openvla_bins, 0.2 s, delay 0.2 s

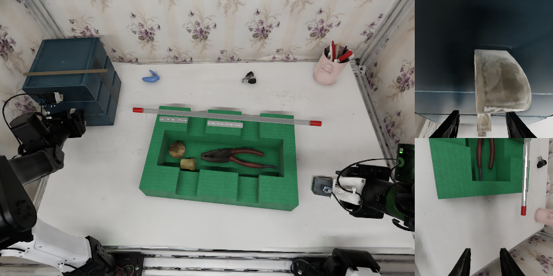R 299 98 551, -15 -6 99, 12 -99 -4, 32. L -433 -78 789, -2 -62 78, 100 -7 -3, 50. Camera 748, -4 -47 -88

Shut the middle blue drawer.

128 128 128 128 128 128 93 128 128 128 128 128 128 145
